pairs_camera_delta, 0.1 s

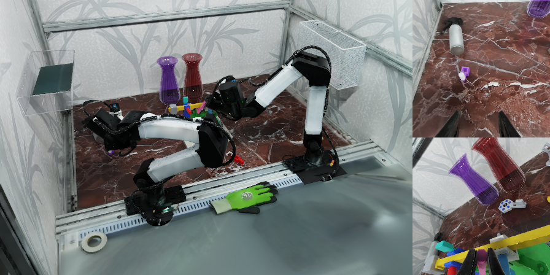R 10 -153 1369, -53 -30 79, 72 34 61, 13. L -301 3 1181, -24 -1 97, 96 -17 24, 41. Camera 861, 0 -80 -60

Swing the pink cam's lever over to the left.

R: position x=-10 y=-2 z=-9 rotation rx=+4.8 ry=+8.3 rz=-9.4 grip=-3 | L: position x=+0 y=+0 z=+0 grip=+1
